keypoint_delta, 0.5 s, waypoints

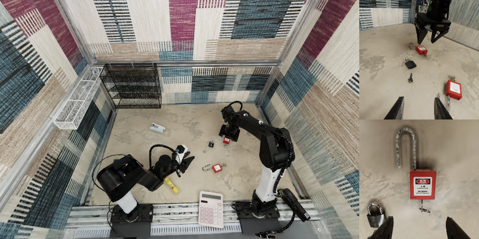R 285 809 510, 7 99 14, 91 -1 -42, 62. L 46 765 368, 79 20 58, 61 -16 -78, 36. Camera 884, -1 77 63, 100 2 0

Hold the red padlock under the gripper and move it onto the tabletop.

R514543521495499503503499501 L500500500502500496497502503
